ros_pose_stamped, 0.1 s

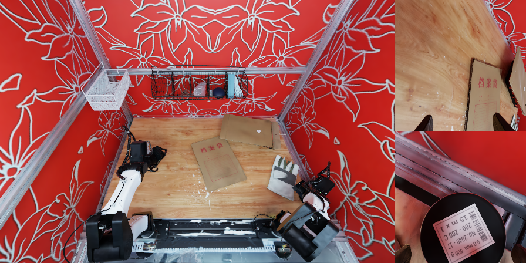R 137 -503 34, 25 -48 -84, -89 -46 0, 97. L 324 257 156, 69 -34 -64, 34 -62 71, 59. Camera -130 65 881, 65 0 -76, 0 -100 -1
right_pose: {position: {x: 0.1371, y: -0.5031, z: 0.0340}, orientation: {x: 0.821, y: -0.497, z: 0.239, w: 0.147}}
right_gripper: {position: 0.0968}
left_pose: {position: {x: 0.3244, y: 0.2567, z: 0.1557}, orientation: {x: 0.850, y: 0.310, z: 0.294, w: 0.309}}
left_gripper: {position: 0.0593}

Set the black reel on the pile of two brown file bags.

right_pose: {position: {x: 0.1381, y: -0.5077, z: 0.0203}, orientation: {x: 0.822, y: -0.496, z: 0.237, w: 0.148}}
right_gripper: {position: 0.0972}
left_pose: {position: {x: 0.3243, y: 0.2566, z: 0.1557}, orientation: {x: 0.850, y: 0.310, z: 0.294, w: 0.309}}
left_gripper: {position: 0.0603}
